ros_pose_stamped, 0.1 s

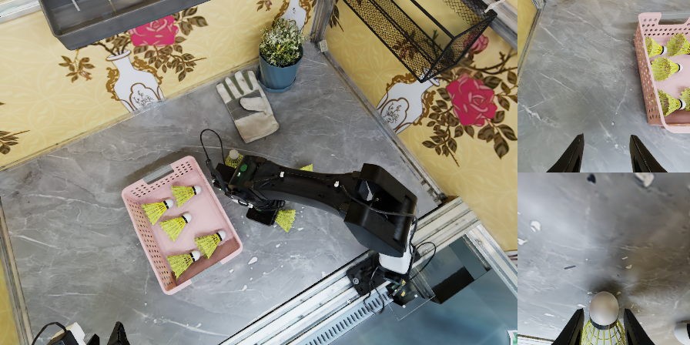R 262 -108 30, -20 -16 -97, 63 -78 0, 37. L 185 303 173, 74 0 -67, 0 -100 0, 44. Camera 155 -3 754, 29 -17 -94, -48 -88 1
right_pose: {position: {x: 0.2618, y: -0.1084, z: 0.0297}, orientation: {x: 0.936, y: 0.329, z: -0.120, w: 0.042}}
right_gripper: {position: 0.0373}
left_pose: {position: {x: 0.1849, y: 0.3034, z: 0.1728}, orientation: {x: 0.914, y: 0.000, z: 0.405, w: 0.001}}
left_gripper: {position: 0.0444}

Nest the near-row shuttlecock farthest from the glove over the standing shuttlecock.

right_pose: {position: {x: 0.2625, y: -0.1074, z: 0.0210}, orientation: {x: 0.936, y: 0.325, z: -0.126, w: 0.045}}
right_gripper: {position: 0.0286}
left_pose: {position: {x: 0.1849, y: 0.3034, z: 0.1727}, orientation: {x: 0.914, y: -0.001, z: 0.405, w: 0.001}}
left_gripper: {position: 0.0449}
